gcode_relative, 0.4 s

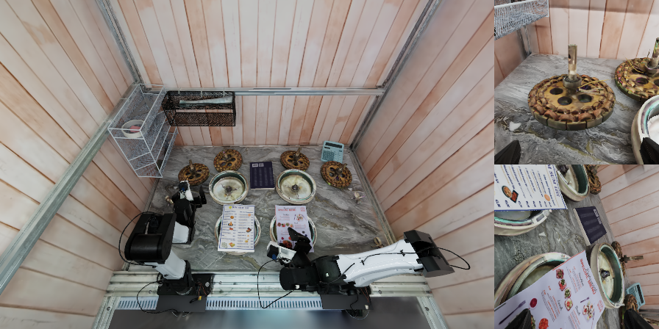R 132 -90 140, 88 28 -39, 48 -39 78, 71. L 373 324 106, 97 12 -19, 13 -99 4, 90. Camera -138 49 907, 64 1 -77, 0 -100 -2

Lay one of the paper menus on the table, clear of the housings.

T1 G91 G1 X-33.4 Y38.1 Z-15.7 A-10.2 B1.1 C5.9 S70.3
